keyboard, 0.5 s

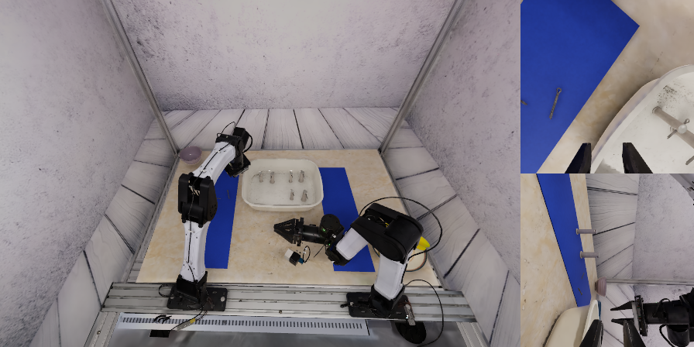R 37 734 369, -98 4 21, -3 -100 2, 14. L -126 736 644, -5 96 29, 82 -13 56, 23. Camera 862, -3 76 65, 100 4 0

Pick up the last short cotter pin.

L> a44 f31 s18 k6 q18 l4 x1
